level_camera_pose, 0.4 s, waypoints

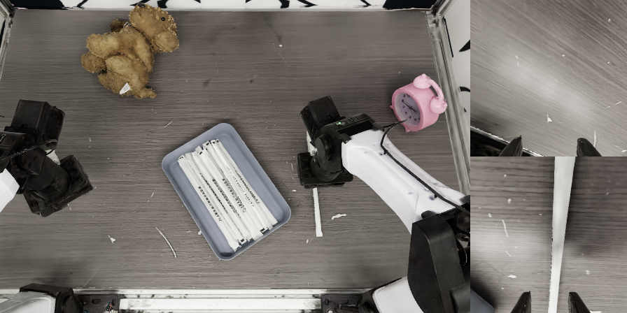R 176 797 217, -1 100 -2, 100 1 7, 27. L -311 721 164, 0 100 -2, 84 1 55, 40. Camera 843, 0 95 32, 100 0 0
R544699304499600498600501507027 L422680291500600498584501555040

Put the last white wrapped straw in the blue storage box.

R545708304500600498600500502027
